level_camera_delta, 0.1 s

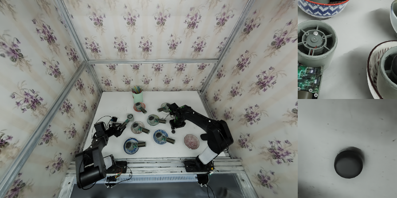R 217 808 385, 0 100 0, 96 0 27, 45. L -208 798 394, 62 41 67, 78 -21 -59, 50. Camera 896, 0 76 65, 100 -1 0

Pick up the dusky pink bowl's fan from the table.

R500500500500500500501 L483499510525506503501
